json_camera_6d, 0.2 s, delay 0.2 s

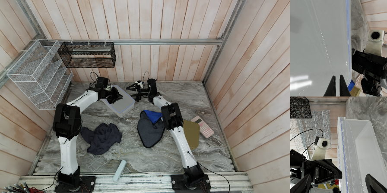R -119 -27 1047, -100 3 7, 7 65 75, 87. L -170 2 1018, 59 12 80, 57 -76 -31, 8. Camera 890, 0 -63 -78
{"right": {"position": [-0.119, -0.027, 1.047], "rotation": [0.022, -0.757, 0.653, 0.070, 0.652, 0.755], "gripper": 0.087}, "left": {"position": [-0.170, 0.002, 1.018], "rotation": [-0.567, -0.639, 0.520, 0.571, -0.759, -0.312], "gripper": 0.008}}

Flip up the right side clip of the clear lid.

{"right": {"position": [-0.119, -0.028, 1.046], "rotation": [0.019, -0.756, 0.655, 0.073, 0.654, 0.753], "gripper": 0.033}, "left": {"position": [-0.173, 0.010, 1.023], "rotation": [-0.567, -0.633, 0.527, 0.583, -0.760, -0.287], "gripper": 0.008}}
